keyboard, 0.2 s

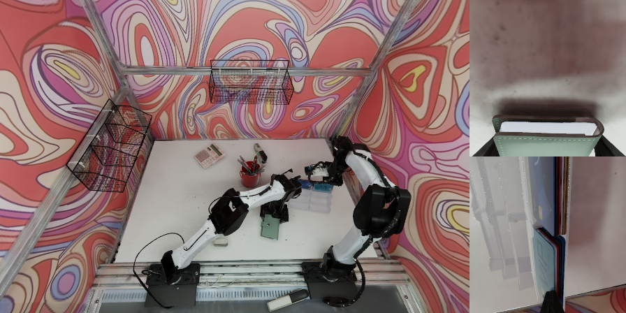R 421 749 467, 2 100 9, 17 -9 98, 0. L 177 866 334, -5 98 -19, 99 2 -17, 72. Camera 888, 0 77 63, 100 -1 0

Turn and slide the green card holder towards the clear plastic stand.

L> a1 f4 x4
